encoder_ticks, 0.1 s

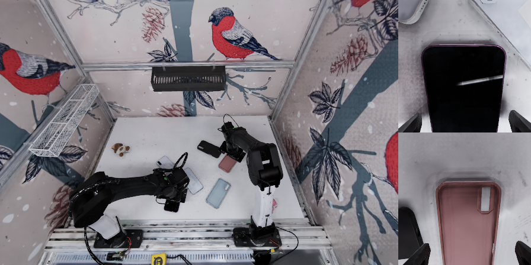R joints 13 116 85 -53 9 49, 395 -239 45, 13 -11 -99, -60 -80 1, 93. L joints -54 94 50 -38 -6 -45, 183 76 20, 17 -4 -98, -17 -99 1, 93. Camera -127 -60 883, 64 1 -76, -1 -100 -1
2194,3364,3014,1446,2150,2603,93,1433,3122,2621,1619,1977,1539,93

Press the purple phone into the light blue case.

2190,3365,3023,1447,2138,2596,93,1435,3124,2614,1630,1979,1546,93
